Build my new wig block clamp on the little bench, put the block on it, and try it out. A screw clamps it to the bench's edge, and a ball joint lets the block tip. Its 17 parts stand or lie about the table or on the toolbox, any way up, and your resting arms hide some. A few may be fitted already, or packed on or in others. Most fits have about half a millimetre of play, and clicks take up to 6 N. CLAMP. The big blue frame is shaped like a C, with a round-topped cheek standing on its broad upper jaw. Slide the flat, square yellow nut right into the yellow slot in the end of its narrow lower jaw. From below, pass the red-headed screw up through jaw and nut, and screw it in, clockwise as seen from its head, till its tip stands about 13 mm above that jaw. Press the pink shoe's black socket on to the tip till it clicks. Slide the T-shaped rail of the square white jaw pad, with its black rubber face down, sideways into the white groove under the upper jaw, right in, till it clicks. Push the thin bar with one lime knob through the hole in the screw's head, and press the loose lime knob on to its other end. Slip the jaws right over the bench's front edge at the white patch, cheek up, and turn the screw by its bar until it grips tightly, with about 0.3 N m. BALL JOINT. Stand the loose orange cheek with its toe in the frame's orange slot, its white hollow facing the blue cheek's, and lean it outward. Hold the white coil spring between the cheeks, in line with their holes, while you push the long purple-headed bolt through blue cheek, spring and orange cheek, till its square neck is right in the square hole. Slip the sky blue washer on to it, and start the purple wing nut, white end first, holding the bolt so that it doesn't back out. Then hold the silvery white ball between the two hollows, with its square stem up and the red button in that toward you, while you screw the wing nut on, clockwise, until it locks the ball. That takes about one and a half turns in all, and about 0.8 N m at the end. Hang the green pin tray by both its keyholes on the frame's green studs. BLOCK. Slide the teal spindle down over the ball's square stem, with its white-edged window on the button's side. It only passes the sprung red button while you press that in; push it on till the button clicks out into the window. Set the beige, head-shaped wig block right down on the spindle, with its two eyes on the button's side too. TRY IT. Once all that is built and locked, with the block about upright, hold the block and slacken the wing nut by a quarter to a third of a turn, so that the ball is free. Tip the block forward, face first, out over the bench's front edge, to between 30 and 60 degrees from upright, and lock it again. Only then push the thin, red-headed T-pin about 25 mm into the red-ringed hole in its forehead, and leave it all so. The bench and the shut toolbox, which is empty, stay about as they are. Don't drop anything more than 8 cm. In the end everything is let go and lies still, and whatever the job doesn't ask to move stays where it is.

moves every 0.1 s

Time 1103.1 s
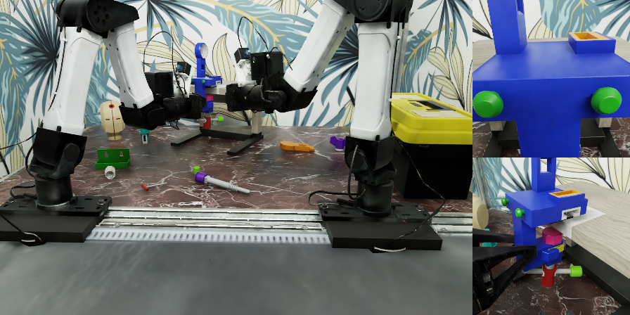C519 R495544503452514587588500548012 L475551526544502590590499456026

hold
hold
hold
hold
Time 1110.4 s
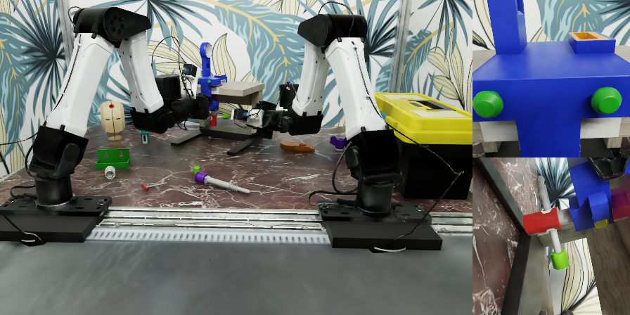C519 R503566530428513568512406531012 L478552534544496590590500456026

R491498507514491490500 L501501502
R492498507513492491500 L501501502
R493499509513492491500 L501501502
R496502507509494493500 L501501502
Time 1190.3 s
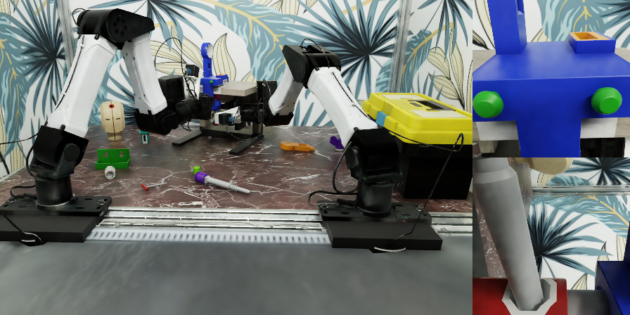C519 R480566552408506538495400503030 L480552534542495591591498458026

L499504499
L499504499
L499504499
L499504499
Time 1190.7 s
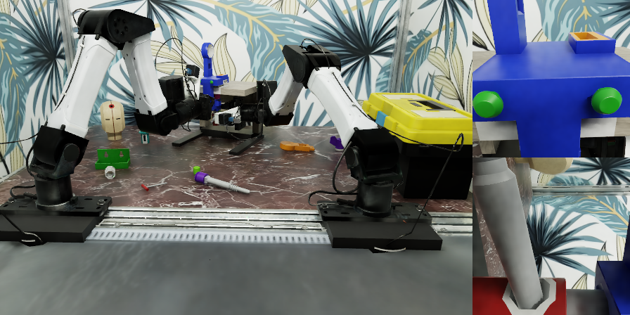C519 R480566552408506538495400503030 L480552534542495591591499458026

R506499499502501500500 L499504499
R513499498504502500500 L499504500
R516500495504502500500 L498504500
R517497494505503500500 L498504500
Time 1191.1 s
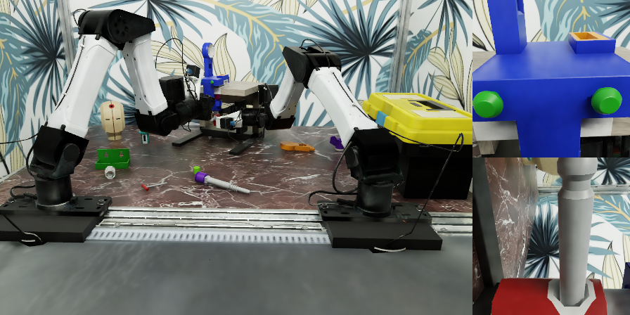C519 R482570550408507538494400505030 L480552534542494590591500458026

R517489496506504500500 L498504500
R515486496506504500500 L498503500
R514486496504503500500 L498503500
R513487496503503499500 L498503500
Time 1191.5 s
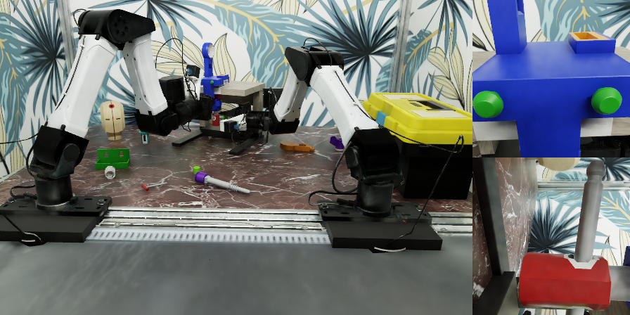C519 R485571549409506541495400503030 L480552534542494590591500458026

R512487496503503499500 L498503500
R513487496502503499500 L498503500
R512487497502503499500 L498503500
R510487499502502499500 L498503500
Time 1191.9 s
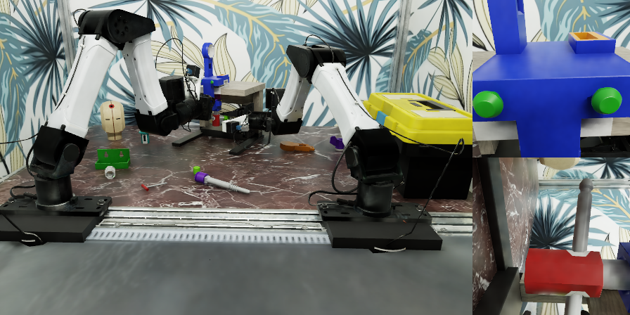C519 R487571547410506542495400503030 L480552534542494590591500458026

R508487501503502500500 L498503500
R507487501503502500500 L498503500
R507487501503502500500 L498503500
R507487502502502499500 L498503500
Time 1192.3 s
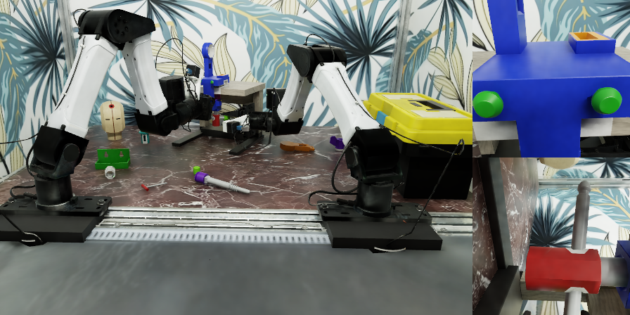C519 R488571547410506543495400503030 L480552534542494591591500458026

R505487502 L499503500
R503488502 L498503500
R499489501 L499503500
R497492499 L499503500
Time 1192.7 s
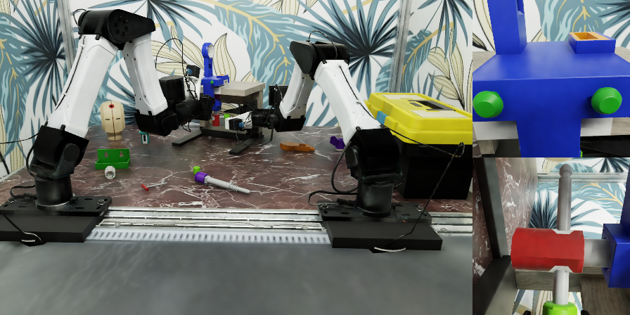C519 R490568548411507545494400502030 L480552534542494591591500458026

R497496499 L499503500
R497498499 L499503500
R498498499 L499503500
R499498499 L499503500
R499498500 L499503500
R499498500 L499502500
L499502500
L499503500
R500498500501500501480 L499503500
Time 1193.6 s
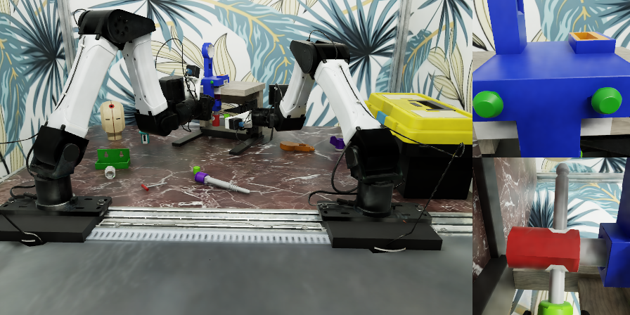C519 R490568548411507545494400502025 L480552533542494591591500458026

R500498500501500501480 L500502500
R500498500501500501491 L500502501
R500499501501500501494 L500502501
R500498501501500501494 L500502501
